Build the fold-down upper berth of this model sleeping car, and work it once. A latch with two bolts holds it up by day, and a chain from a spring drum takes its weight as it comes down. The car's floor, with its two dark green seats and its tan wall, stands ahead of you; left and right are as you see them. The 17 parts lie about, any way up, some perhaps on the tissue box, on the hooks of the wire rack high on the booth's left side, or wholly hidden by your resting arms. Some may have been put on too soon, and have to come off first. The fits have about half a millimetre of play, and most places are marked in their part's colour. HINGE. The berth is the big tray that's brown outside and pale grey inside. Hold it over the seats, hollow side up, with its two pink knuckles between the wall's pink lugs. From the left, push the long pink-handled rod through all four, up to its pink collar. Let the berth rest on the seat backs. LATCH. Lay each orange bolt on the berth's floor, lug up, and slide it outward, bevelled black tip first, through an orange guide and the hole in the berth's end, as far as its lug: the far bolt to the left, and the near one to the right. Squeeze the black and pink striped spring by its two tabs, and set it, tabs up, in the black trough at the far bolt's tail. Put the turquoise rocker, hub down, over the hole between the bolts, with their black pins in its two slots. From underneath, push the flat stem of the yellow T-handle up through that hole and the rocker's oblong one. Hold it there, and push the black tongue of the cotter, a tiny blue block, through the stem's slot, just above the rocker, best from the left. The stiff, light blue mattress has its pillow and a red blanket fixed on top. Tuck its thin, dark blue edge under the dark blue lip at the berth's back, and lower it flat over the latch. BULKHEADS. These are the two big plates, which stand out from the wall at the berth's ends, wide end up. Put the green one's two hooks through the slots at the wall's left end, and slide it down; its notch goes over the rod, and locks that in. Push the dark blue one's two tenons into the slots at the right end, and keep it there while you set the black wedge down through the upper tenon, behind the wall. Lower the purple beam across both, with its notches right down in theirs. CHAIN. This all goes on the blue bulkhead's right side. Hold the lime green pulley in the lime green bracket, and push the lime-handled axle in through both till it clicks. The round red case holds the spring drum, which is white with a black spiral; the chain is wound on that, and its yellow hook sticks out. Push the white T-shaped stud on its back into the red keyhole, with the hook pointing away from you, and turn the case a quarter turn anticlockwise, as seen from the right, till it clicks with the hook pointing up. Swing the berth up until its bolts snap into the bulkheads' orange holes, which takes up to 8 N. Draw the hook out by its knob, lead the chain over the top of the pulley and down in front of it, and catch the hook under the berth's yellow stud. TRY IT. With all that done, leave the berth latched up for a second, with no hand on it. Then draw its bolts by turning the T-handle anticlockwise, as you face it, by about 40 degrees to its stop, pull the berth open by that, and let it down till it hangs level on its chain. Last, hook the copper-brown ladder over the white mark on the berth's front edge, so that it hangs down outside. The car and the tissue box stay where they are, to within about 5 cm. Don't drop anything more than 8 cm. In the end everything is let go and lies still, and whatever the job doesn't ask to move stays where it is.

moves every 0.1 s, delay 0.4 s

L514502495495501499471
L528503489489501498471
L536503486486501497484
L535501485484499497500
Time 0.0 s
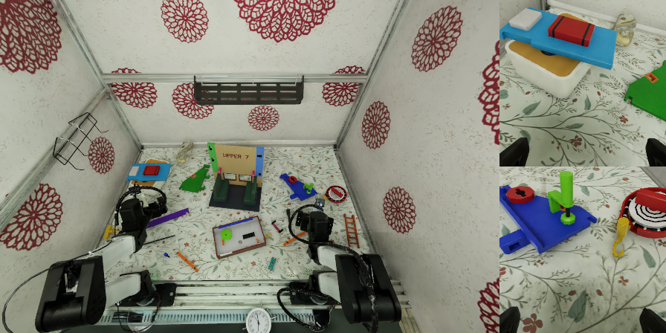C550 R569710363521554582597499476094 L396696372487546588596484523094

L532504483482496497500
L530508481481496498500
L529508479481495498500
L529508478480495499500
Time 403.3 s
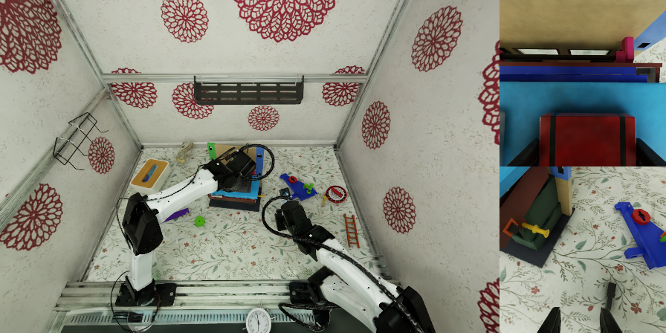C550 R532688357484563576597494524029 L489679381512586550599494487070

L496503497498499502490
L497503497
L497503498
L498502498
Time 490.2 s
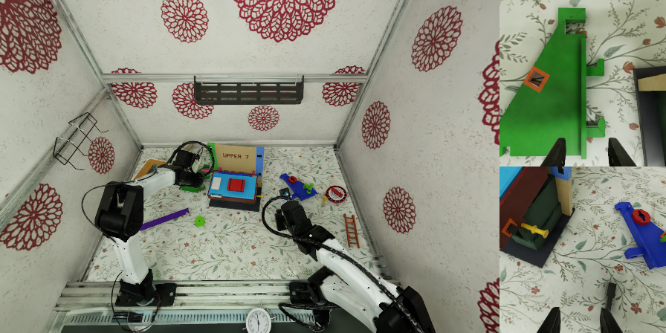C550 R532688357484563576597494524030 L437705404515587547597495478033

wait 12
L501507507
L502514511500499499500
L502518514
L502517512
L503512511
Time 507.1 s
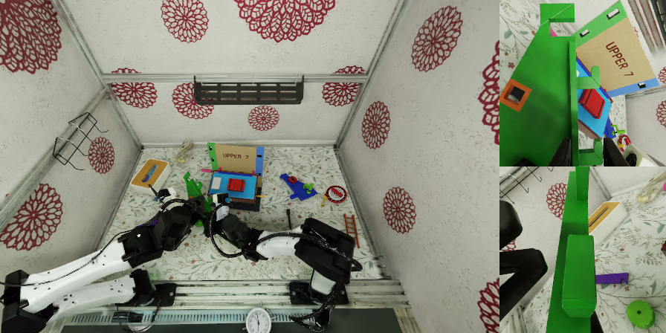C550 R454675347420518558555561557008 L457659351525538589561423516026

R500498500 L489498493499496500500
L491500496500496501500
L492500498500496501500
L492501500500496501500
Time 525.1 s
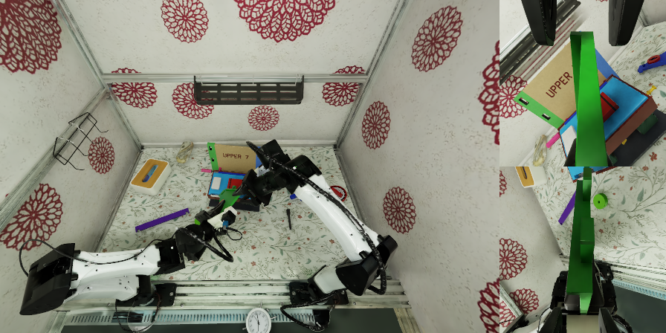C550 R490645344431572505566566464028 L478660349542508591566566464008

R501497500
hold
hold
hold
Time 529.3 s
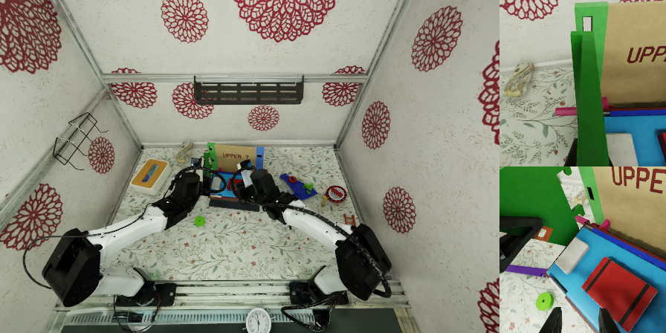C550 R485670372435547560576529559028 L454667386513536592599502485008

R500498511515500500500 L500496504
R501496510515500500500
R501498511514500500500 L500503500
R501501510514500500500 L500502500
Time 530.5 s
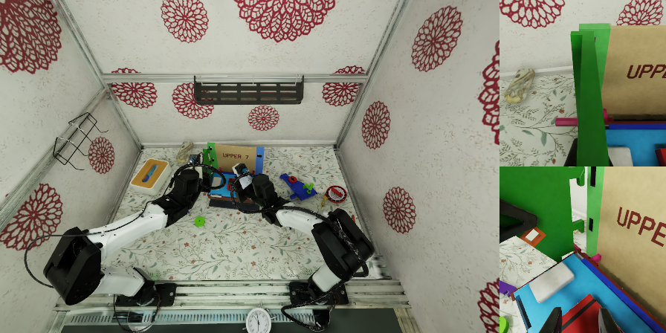C550 R482672382432527568571501570028 L455664388513533593599500486008

R502501500
hold
hold
hold
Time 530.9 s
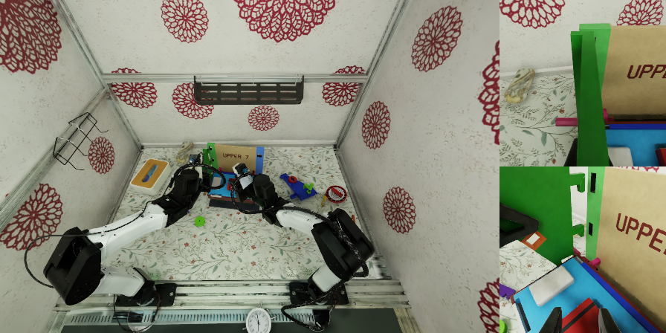C550 R482671382432525569571500571028 L454664388513533593599500486008

hold
hold
L502501502499498501493
L504501504498497501493
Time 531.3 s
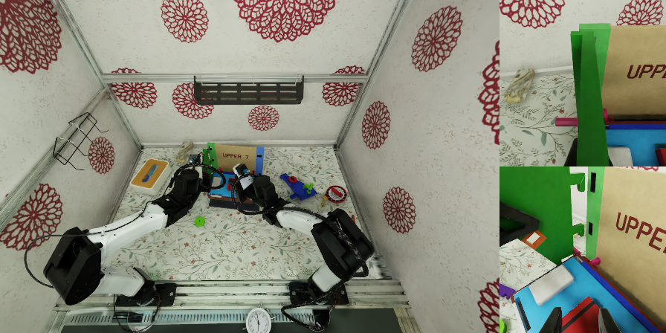C550 R482671382432524569571500570028 L455664388513533593599500486008

L505502505498497501493
L503503505498497501493
L501504504499497501493
L500503504
L500502505
L500501503
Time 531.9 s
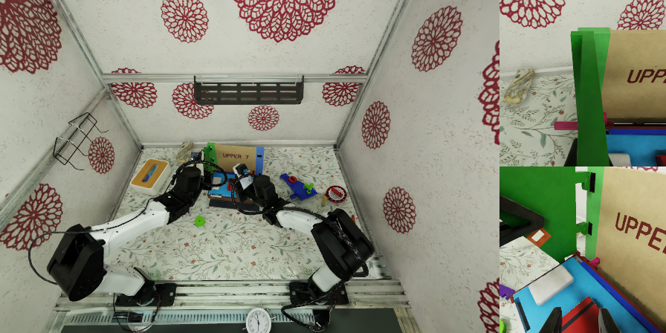C550 R482671382432524569571500570028 L455663390512534593599500487008

L501500502
hold
hold
L501499501
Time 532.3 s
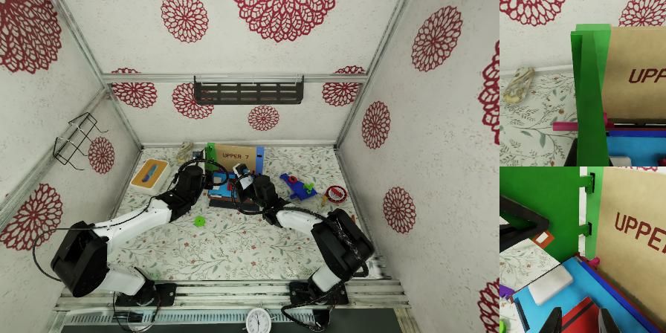C550 R482671382432524569571500570028 L456664391511535593599500488008

L501498502502498501493
L500498503
L498499503501497500493
L498500503
L499500503501498499493
L500501502
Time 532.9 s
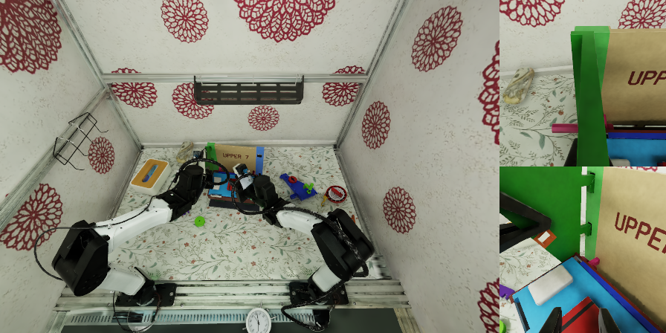C550 R482671382432524569571500570028 L456664392511535593599500488008

L501501501
L501500501501499501493
L502500501
L502499502
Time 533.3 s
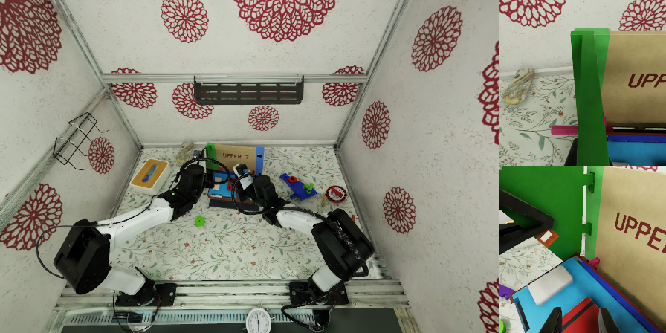C550 R482671382432524569571500570028 L457664392510535593599500489008

L501499502
L500499502500499500493
L499500501500499499493
L499501501
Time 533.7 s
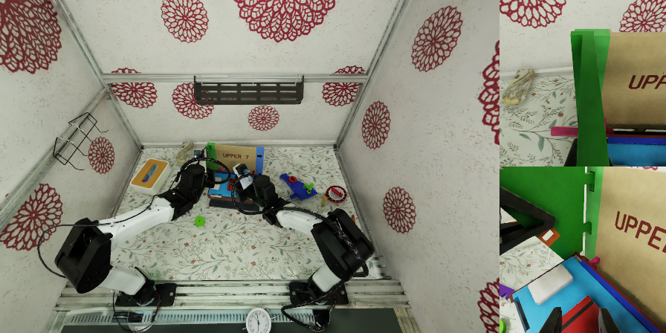C550 R483671382432524569571500570028 L457664393510535593599500489008

L499501501501500500493
L498501501501500501493
L497500502
L497500502
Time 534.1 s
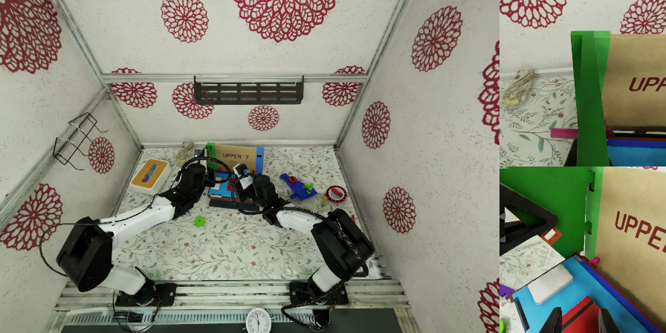C550 R483671382432524569571500570028 L457664394510535593599500490008

L497499502
L497499503500500499493
L498499503
L499499503
L500500503501500501493
L500500502
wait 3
L500499505
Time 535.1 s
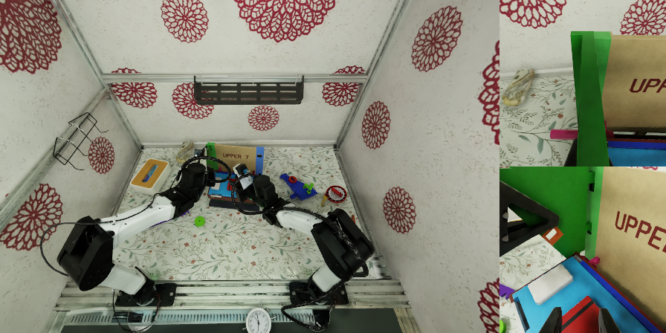C550 R483671382432524569571500570028 L457664394510535593599500490008

L500499508
L501498510
L500498510
L499496508501502500493
L498495506502503500493
L498495506
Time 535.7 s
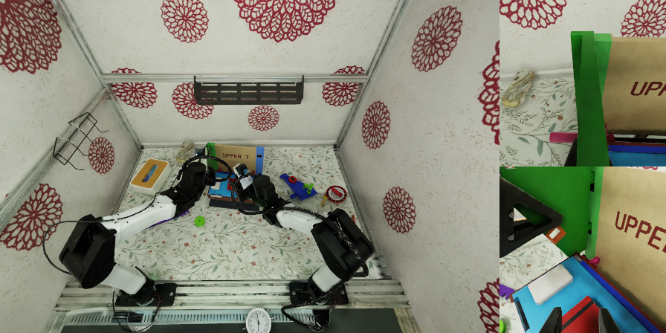C550 R483671382432524569571500570028 L457664396509534593600500490008

L499495505502501500493
L499500503500502500493
L498506502499503501493
L498510501498503502493
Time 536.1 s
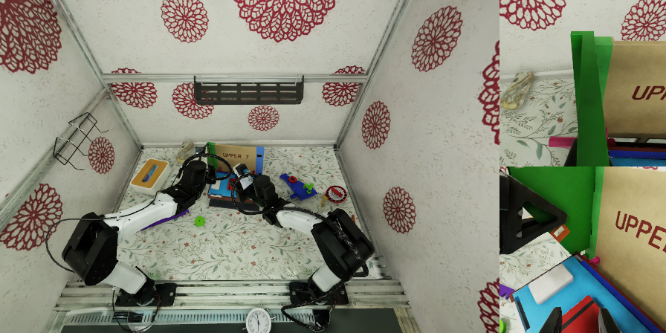C550 R483671382432524569571500570028 L457664397510534593599500489008

L497514500497503502493
L498518499496501503493
L498522498495500503493
L499526497494499504493
L500530497493498504493
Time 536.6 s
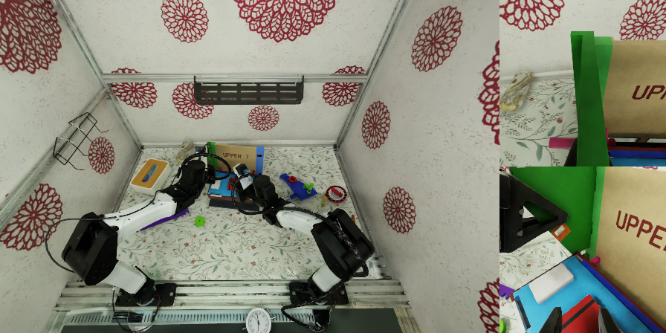C550 R483671382432524569571500570028 L457664397511534593599500488008

L499533495492499505493
L499536495491500506493
L498539495490502506493
L497542494489503507493
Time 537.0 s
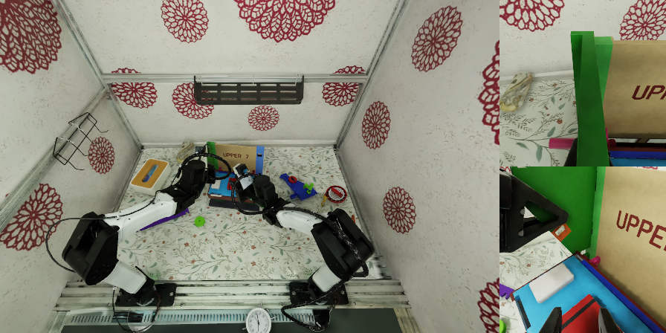C550 R483671382432524569571500570028 L457664398510534593599500489008

L498526497494503504493
L499510501500502501493
L499510501
L499510501
L499510500
L499510500
L499510500
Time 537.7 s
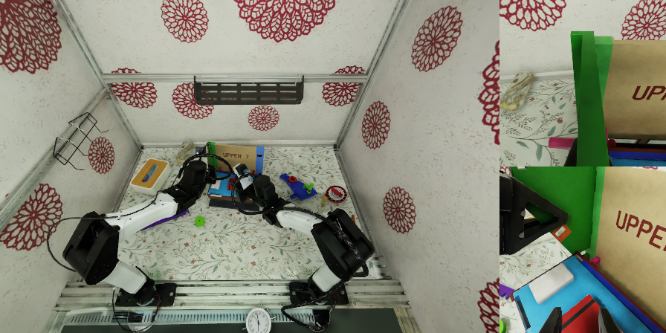C550 R483671382432524569571500570028 L457664398509534594599500490008

L499510501
L499510501
L499511501
L499508500
L499505500499501501493
L500503500500500500493
L500501500
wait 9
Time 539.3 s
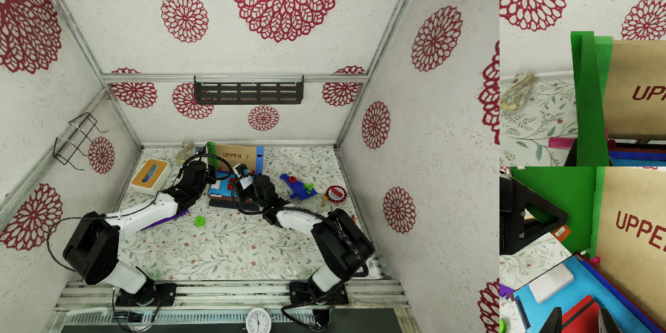C550 R483671382432524569571500570028 L457664398509534594599500490008

hold
hold
hold
hold
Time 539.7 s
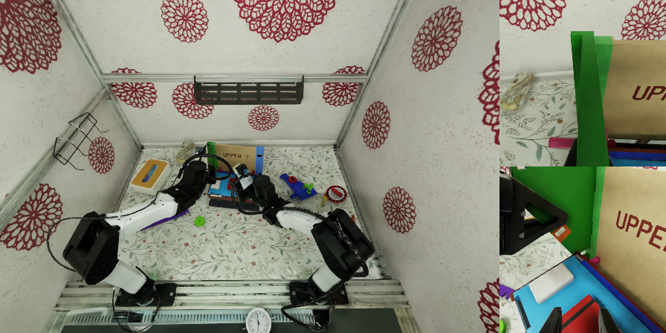C550 R483671382432524569571500570028 L457664398509534594599500490008

hold
hold
hold
hold
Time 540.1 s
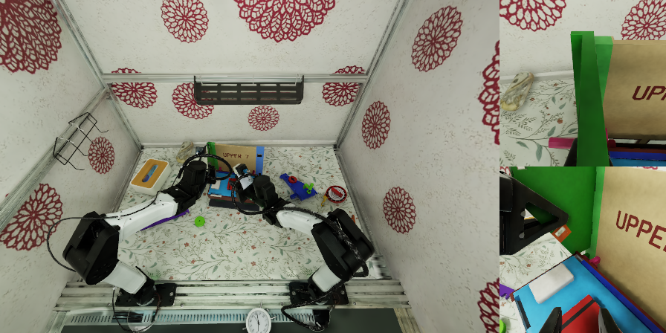C550 R483671382432524569571500570028 L457664398509534594599500490008

hold
hold
hold
hold
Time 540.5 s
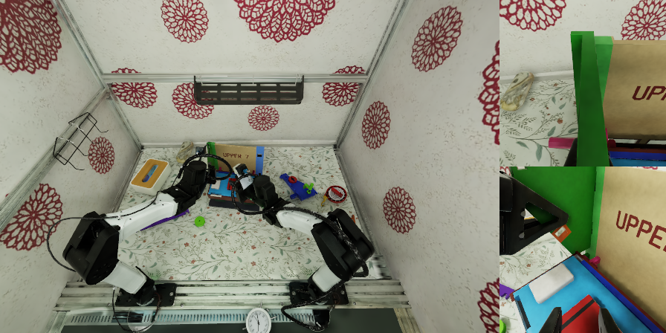C550 R483671382432524569571500570028 L457664398509534594599500490008

hold
hold
hold
hold
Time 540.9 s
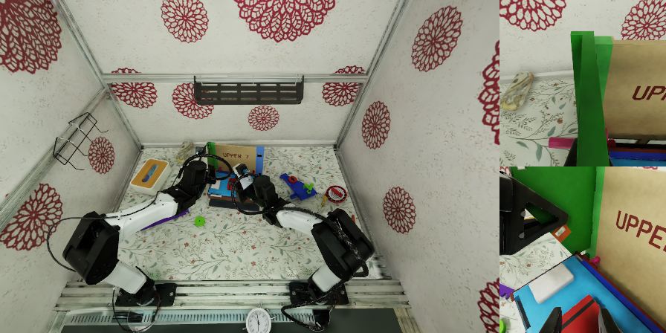C550 R483671382432524569571500570028 L457664398509534594599500490008

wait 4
L499505499499502501493
L498510498497503502493
L498514497496503503493
L497519496495504503493
L497523495494503504493
L497528494492503505493
L497532493491502506493
L497536492490501507493
L497541491489500507493
L498545490488500508493
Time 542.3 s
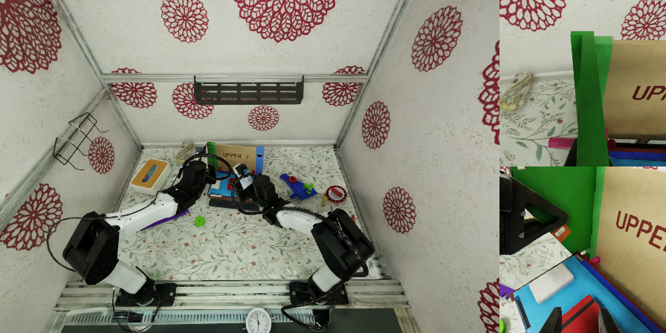C550 R483671382432524569571500570028 L457664398510534594599500490008

L498548489487500509493
L497551489486501509493
L497554489485502510493
L496557488484503510493
L496560488483504511493
L495562487482504511493
L496547490487504508493
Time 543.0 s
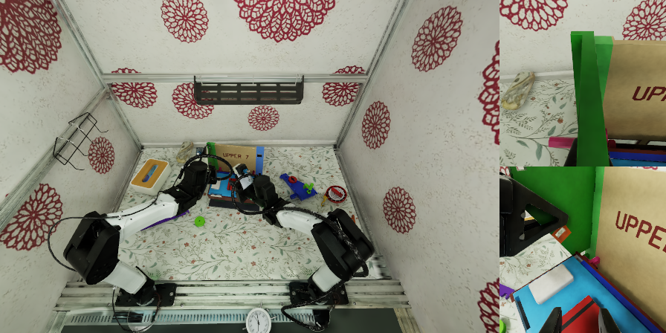C550 R483671382432524569571500570028 L457664397508533594600500491008

L497531493492503505493
L497531493492503506493
L498530493492503506493
L498530493492503506493
L497530493492503506493
L498530493491503506493
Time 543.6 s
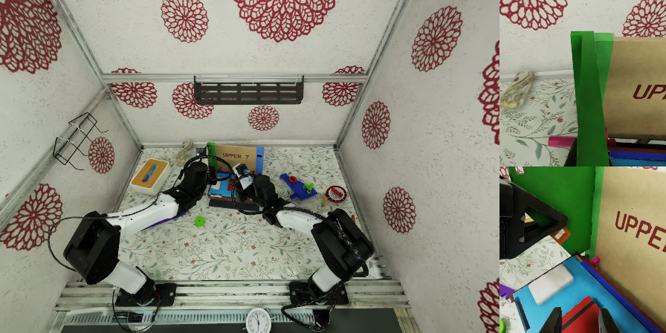C550 R483671382432524569571500570028 L457665397508533594600500491008

L497530493491503506493
L498530493491503506493
L497530493491503506493
L498530493491502506493
L498530493491501505493
L498530493492501505493
L498530492491501505493
L498530492491502505493
L497530492492503505493
L496530492492504505493
L496530492492505505493
L496528492492504505493
L496526491492504505493
L496526491492502505493
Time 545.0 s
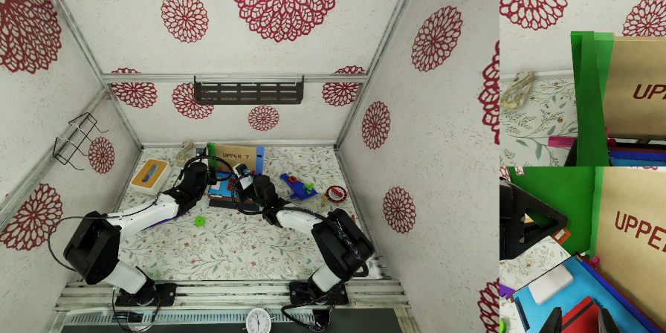C550 R483671382432524569571500570028 L457665397509533594600500491008

L496526491492501505493
L496526491492501505493
L497525491492501505493
L497524491492501505493
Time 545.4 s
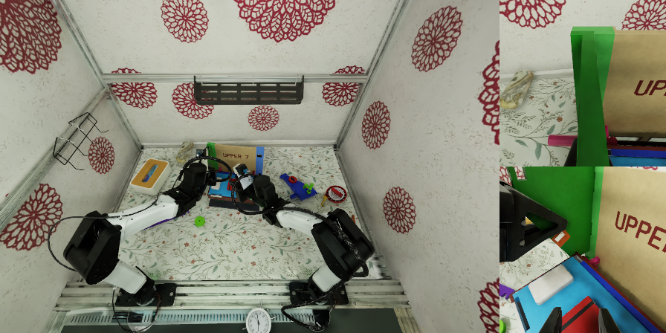C550 R483671382432524569571500570028 L457666397510533594599500490008

L497522491492501505493
L497521492493501505493
L497521492493500505493
L497521492493500505493
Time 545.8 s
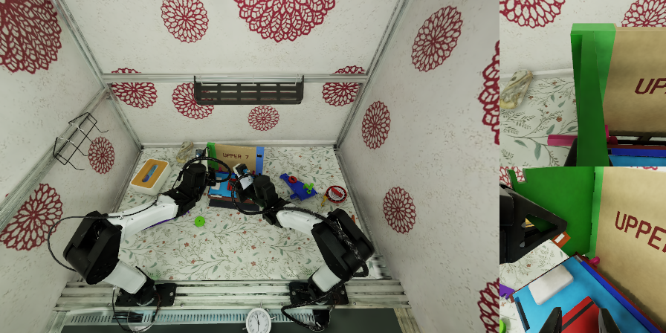C550 R483671382432524569571500570028 L457667397510533594599500489008

L497521492493500505493
L497521492492500505493
L498510496496500503493
L500498500500500500493
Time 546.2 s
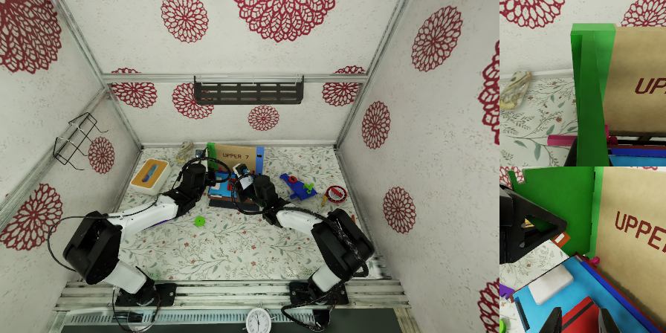C550 R483671382432524569571500570028 L457667397511533594599500489008

L500499500500500500521
L500500500499500501521
L500498500500500500516
L502488504504500498500
L503483506506499496500
L503481506506499496500
L502477495506499496500
L501475486506499496500
